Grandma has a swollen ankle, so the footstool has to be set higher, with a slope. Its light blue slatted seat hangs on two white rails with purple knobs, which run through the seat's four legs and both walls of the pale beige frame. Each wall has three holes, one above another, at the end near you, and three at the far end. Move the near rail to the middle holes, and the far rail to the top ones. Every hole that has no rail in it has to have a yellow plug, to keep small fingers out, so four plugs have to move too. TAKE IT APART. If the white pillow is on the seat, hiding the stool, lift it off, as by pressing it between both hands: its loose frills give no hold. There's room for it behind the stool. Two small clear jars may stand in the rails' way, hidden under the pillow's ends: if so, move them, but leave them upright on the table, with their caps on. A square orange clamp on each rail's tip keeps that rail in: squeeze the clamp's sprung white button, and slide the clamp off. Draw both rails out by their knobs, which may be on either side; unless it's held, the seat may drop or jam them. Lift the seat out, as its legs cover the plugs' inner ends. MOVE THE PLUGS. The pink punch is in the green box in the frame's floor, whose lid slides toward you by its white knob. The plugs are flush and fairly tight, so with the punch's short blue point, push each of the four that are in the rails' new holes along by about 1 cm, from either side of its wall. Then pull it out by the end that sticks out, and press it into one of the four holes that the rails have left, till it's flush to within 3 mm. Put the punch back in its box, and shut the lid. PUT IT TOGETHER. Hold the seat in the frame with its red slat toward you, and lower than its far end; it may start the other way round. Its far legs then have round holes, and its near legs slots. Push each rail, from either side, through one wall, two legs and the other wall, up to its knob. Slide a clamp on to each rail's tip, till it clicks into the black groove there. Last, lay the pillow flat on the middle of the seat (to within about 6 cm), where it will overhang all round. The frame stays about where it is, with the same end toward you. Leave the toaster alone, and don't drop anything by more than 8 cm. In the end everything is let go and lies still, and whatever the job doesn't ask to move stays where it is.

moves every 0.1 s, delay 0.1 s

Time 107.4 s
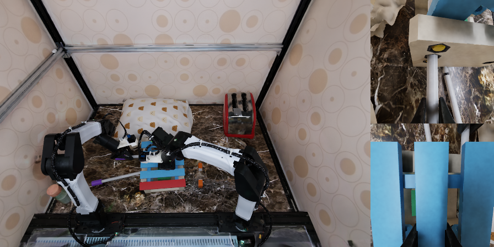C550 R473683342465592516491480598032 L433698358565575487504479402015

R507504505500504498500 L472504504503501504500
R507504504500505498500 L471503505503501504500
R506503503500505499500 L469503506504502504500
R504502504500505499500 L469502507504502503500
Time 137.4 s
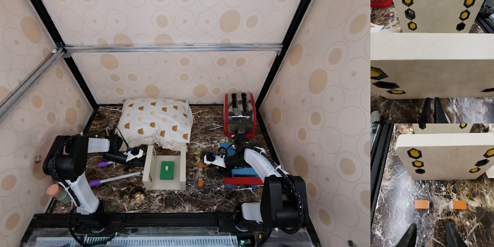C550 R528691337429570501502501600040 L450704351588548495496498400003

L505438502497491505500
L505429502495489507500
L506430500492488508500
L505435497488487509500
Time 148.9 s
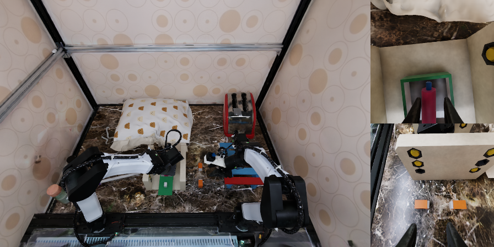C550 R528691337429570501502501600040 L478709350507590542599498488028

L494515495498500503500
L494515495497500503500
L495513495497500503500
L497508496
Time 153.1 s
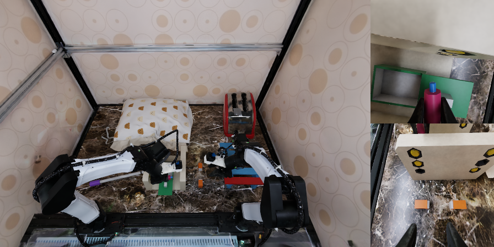C550 R528691337429570501502501600040 L479700332537593505516499401019

L517493497500513496490
L517495498499508496490
L518494499499506496490
L519493498500505496490
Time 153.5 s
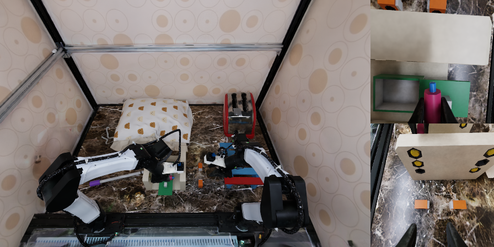C550 R528691337429570501502501600040 L481699331538593500504499400019

L520492499500504496490
L517493499500503496490
L514494500500502496490
L511494500500502496490
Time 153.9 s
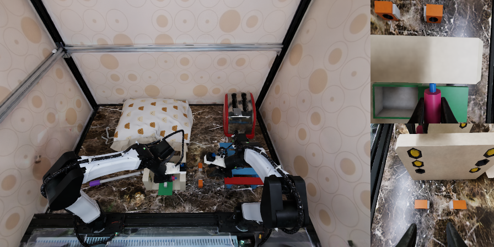C550 R528691337429570501502501600040 L484699331538592499501499400019

L511494501500502496490
L511494501500502496490
L511494501500502496490
L510494501500501496490
L508495500500501497490
L505497500
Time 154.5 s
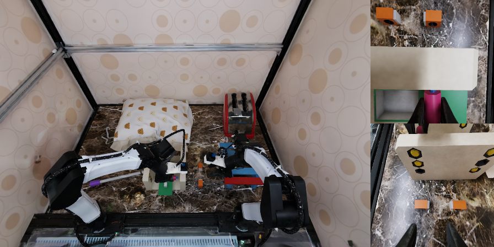C550 R528691337429570501502501600040 L485698331539592499500499400019

L502499500
hold
hold
hold
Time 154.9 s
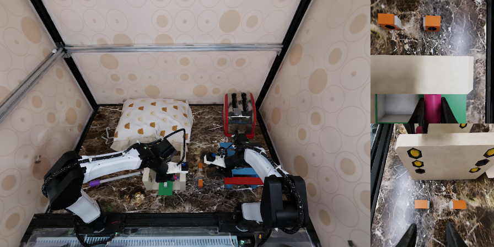C550 R528691337429570501502501600040 L486697331541591499499499400019

hold
L505499501500500499490
L511497501500501497490
L517495502501501495490
L521492502502501494490
L522491503502501494490
L523490504502501493490
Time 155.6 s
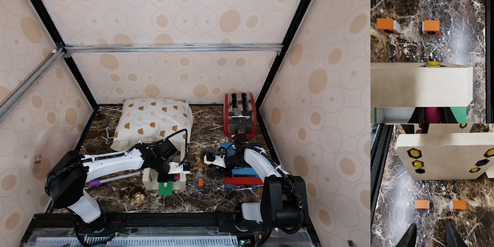C550 R528691337429570501502501600040 L489697330542591498498499400019

L519490505502500493490
L518491505502500493490
L517491505503500494490
L516491505503500494490
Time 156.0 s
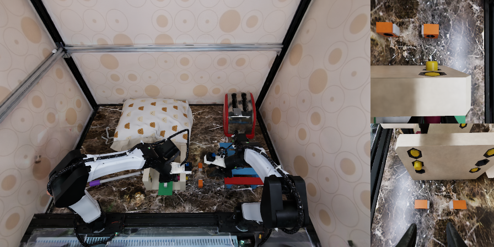C550 R528691337429570501502501600040 L490697330542591498498498400019

L504496504502500497490
L492500502501499501490
L485500502
L478500502
L473500502
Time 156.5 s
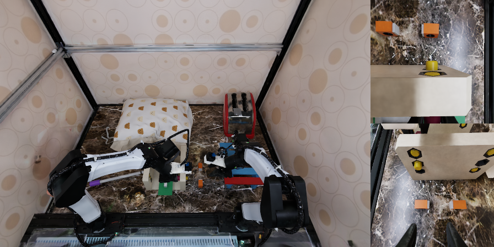C550 R528691337429570501502501600040 L489698330542591497499498400019

L472497502
L480493515505501500490
L486492527508501500490
L491493525507501501490
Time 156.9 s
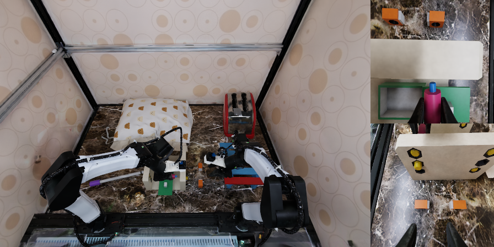C550 R528691337429570501502501600040 L483697333542591500500500400019

L494491532509501501490
L496492538510502502490
L494493546512501503490
L493495536510500503490
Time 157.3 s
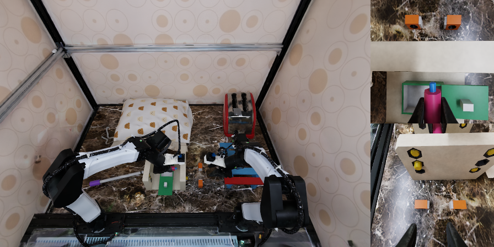C550 R528691337429570501502501600040 L484694343544590506499507400019

L493495534510500503490
L494494533510501503490
L495493537510500502490
L494494535510500502490
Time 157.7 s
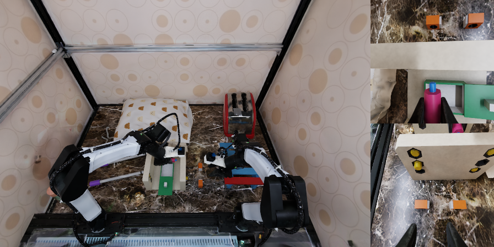C550 R528691337429570501502501600040 L483692353544589513499515401019

L494496524507500502490
L498497519506500503490
L501498517506500503490
L503498517505499502490
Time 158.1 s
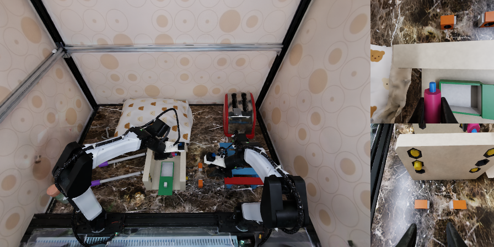C550 R528691337429570501502501600040 L483691359544588517498520402019

L501499514505499502490
L502499511504499502490
L504498508504499502490
L506498507503499502490
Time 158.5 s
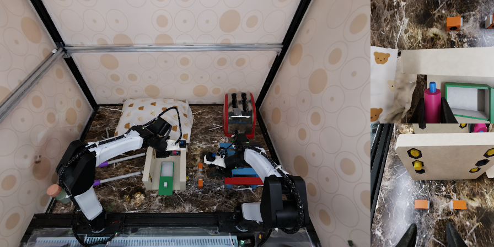C550 R528691337429570501502501600040 L485691362543588519498522402019

L506499506503499502490
L505500505502499502490
L501500504502498502490
L499500504502498502490
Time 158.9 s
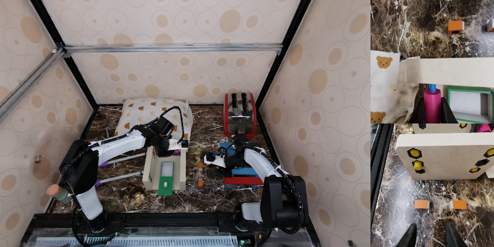C550 R528691337429570501502501600040 L487691363543588519497523403019

L498499504502497502490
L498499504502498502490
L498499504502498501490
L498499503
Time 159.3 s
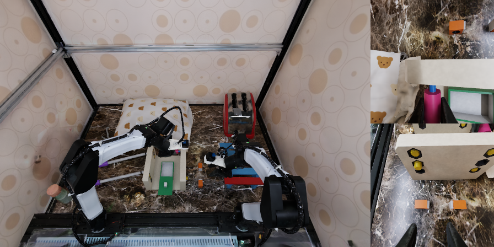C550 R528691337429570501502501600040 L487691363543588520498523403019

L498500502
hold
hold
hold
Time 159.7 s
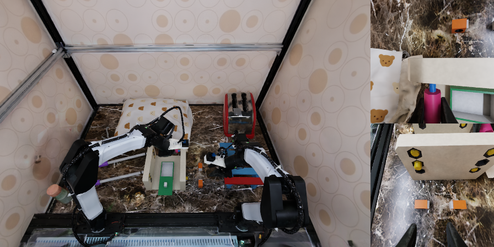C550 R528691337429570501502501600040 L487691364542588522499525403019

hold
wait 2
L505499499500500499490
L511497499500501498490
L517495499500502496490
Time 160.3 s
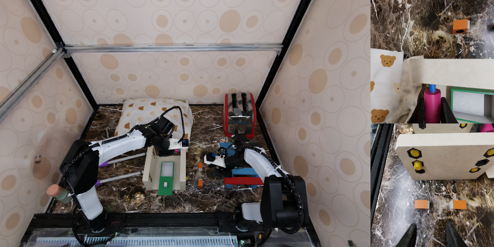C550 R528691337429570501502501600040 L487691364542588522499525403019

L522493499501503495490
L523493500501503495490
L525492500501503494490
L523493500501503494490
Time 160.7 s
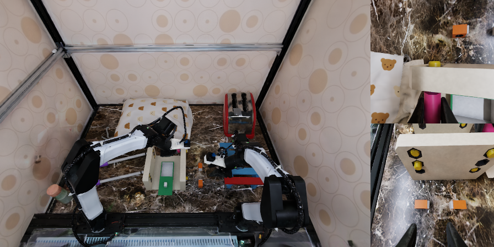C550 R528691337429570501502501600040 L490690364543587523499526403019

L520494500500503495490
L518494500501503495490
L517495500501503495490
L507498500500502498490
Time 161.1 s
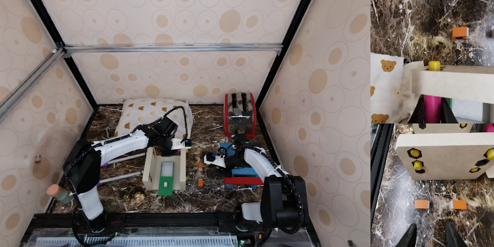C550 R528691337429570501502501600040 L490690364543588522500525403019

L499501500500501500490
L494503500499500502490
L489503500
L485503500
L483503498
L484501499
L486497498
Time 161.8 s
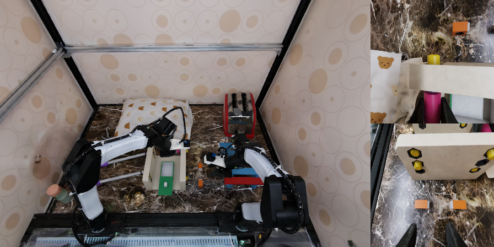C550 R528691337429570501502501600040 L488692364541588522500524403019

L486496498
L486496497
L487495497
L489495497
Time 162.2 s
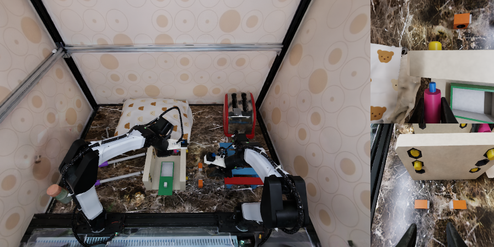C550 R528691337429570501502501600040 L485692364540589522500524403019

L492495497
L495496496
L496496495
L497496495
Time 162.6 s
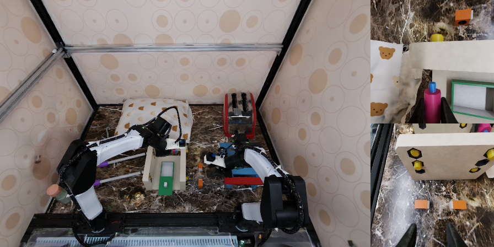C550 R528691337429570501502501600040 L483692364540589523500525403019

L497496495
L497496495
L497496496
L498498497
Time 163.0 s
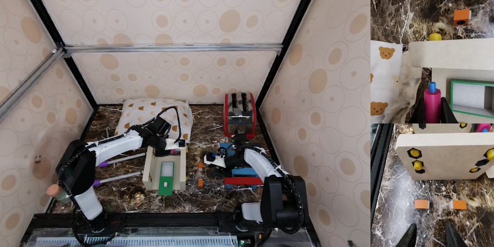C550 R528691337429570501502501600040 L483691364541588522500525403019

L499500498
hold
hold
hold
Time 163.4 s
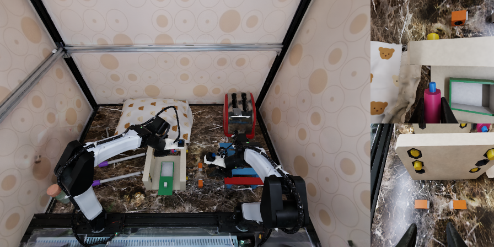C550 R528691337429570501502501600040 L482691363542588521499524403019

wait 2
L500501499500496499490
L499502498499492499490
L499502496499485498490
L501500498499479497490
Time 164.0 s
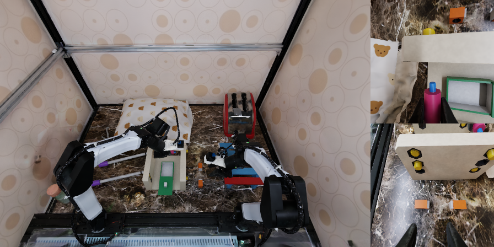C550 R528691337429570501502501600040 L481692362541589520502522402019

L500499499500474496490
L502499499500472496490
L501499500500470496490
L500499501500469496490
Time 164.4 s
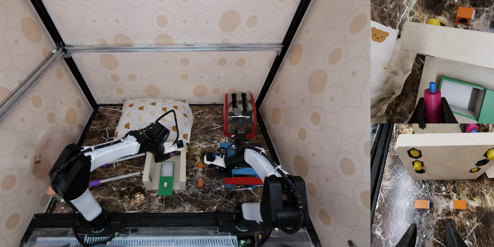C550 R528691337429570501502501600040 L480694359537589525523517404019

L499499502500468496490
L499499502501468496490
L499499501501467496490
L498499501501467496490
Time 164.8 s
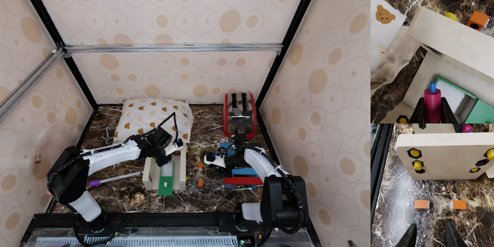C550 R528691337429570501502501600040 L480695356532590531547513413019

L497499501501467496490
L496499501501467496490
L496499500501467496490
L495500499500467497490
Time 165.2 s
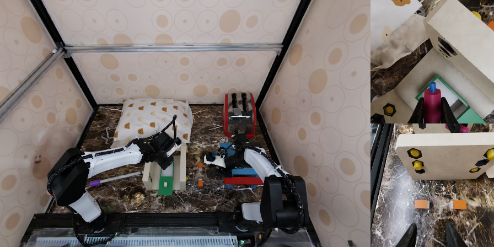C550 R528691337429570501502501600040 L480696354525590536570509429019

L493501498500467497490
L492502498500467498490
L493503498500467499490
L493504498499468499490
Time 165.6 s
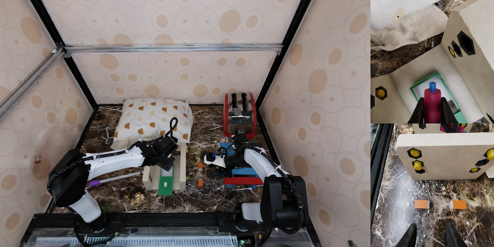C550 R528691337429570501502501600040 L479696352519590539585504448019

L494504499499468499490
L495504499500468499490
L495507499500469500490
L495510499501472501490
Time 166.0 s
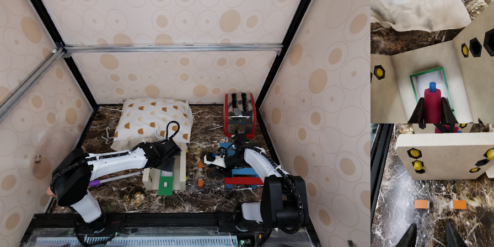C550 R528691337429570501502501600040 L478698349510592539597499477019

L495518502502479502490
L496522504503486503490
L497523506504491503490
L497524505504494503490
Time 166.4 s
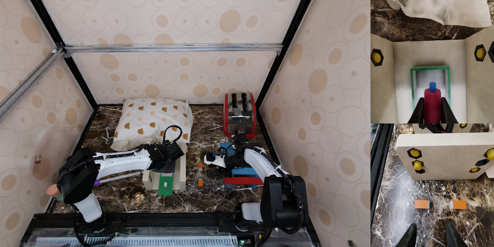C550 R528691337429570501502501600040 L477702348505593537600497495019

L498521505504496503490
L499517506505497503490
L499513506505498503490
L498513506504498504490
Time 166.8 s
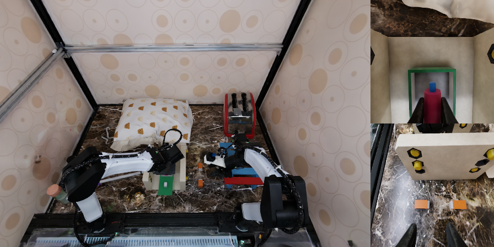C550 R528691337429570501502501600040 L477707348504593537600497497019

L498513505504498505490
L497515505504498505490
L496515504504498505490
L496512504504498505490
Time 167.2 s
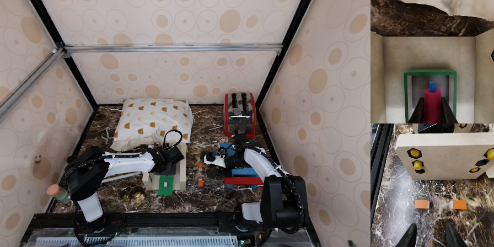C550 R528691337429570501502501600040 L478709348504593538600496497019

L496509504504498504490
L497507504504498504490
L496507504504498505490
L496506504504498505490
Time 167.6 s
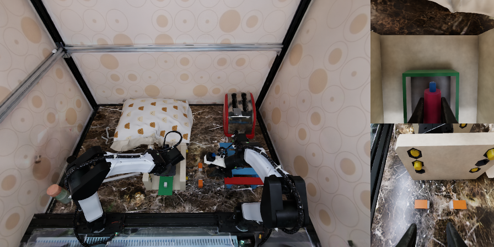C550 R528691337429570501502501600040 L478711348505593538600496497019

L496506504504498505490
L497505503503499504490
L498502503503499503490
L499500503
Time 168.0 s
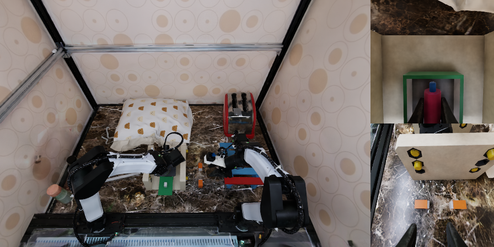C550 R528691337429570501502501600040 L477712348501592540600500498019

L499499502
hold
hold
hold
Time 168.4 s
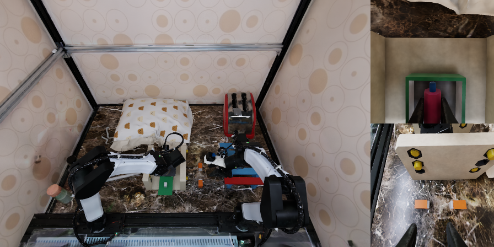C550 R528691337429570501502501600040 L476712349499591541600501499019

hold
L501500500499500499514
L501500500499500499510
L501499500499500499508
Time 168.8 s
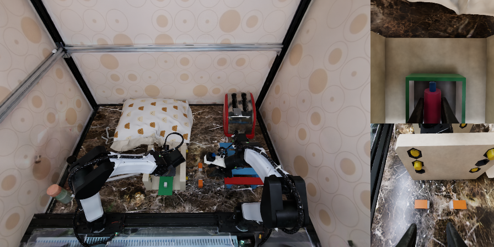C550 R528691337429570501502501600040 L476712349499591541600501499021

hold
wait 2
R496494501499504499492 L502488499
R492488501498509498492 L502476499
R486478503497516496495 L501460499
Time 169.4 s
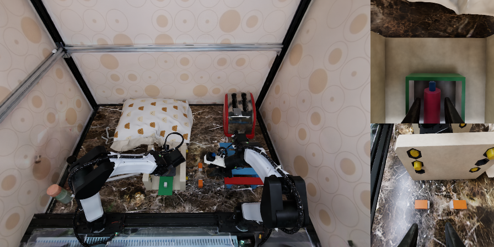C550 R528691337429571501504502600035 L477712349499591541600501499029

R482471505496521495500 L500448498
R482473507495524495500 L498443497
R484477511495526495500 L495445496
R486482513495525495500 L492453494
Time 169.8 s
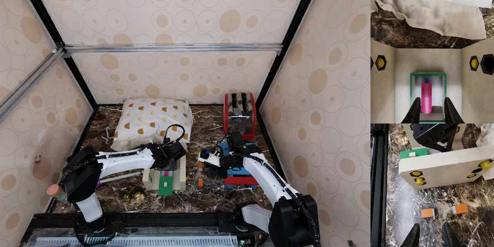C550 R522684335433574507517506598033 L479697351502591542600498499029

R484486515496525495500 L488456492498503503511
R482487517498526495500 L485455491499506502511
R483488518500524496500 L485458492499507501507
R480488520501527496500 L482469492501513499500
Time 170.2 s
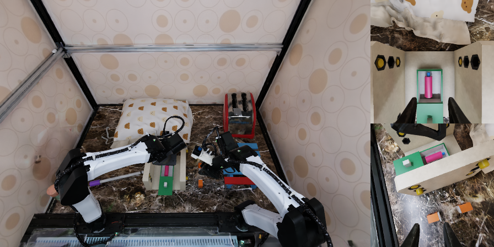C550 R517683334440579511533512594033 L479686350502591542600499498039

R476487522501530496500 L479483494502519498500
R470488522501532496500 L474494493503524498500
R469489523501534496500 L476498494504527497500
R470489524501536497500 L480497495505529495500
